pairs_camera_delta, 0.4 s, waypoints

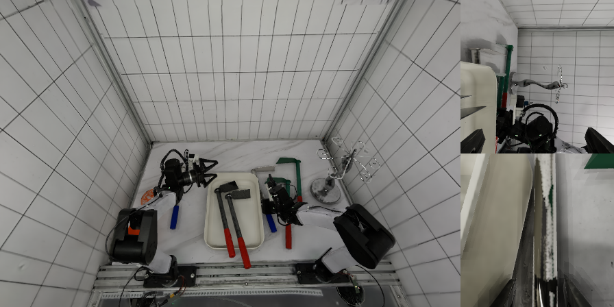R 170 249 927, -35 11 93, 94 2 35, 41. L -69 72 828, 90 -26 35, 10 -67 -74, 91. Camera 896, -1 -64 -77

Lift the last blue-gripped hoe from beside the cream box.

R: position x=+3 y=+1 z=+4 rotation rx=+0.6 ry=+1.4 rz=+0.2 grip=+1 | L: position x=+0 y=+1 z=+0 rotation rx=+0.3 ry=+0.1 rz=+0.1 grip=+1
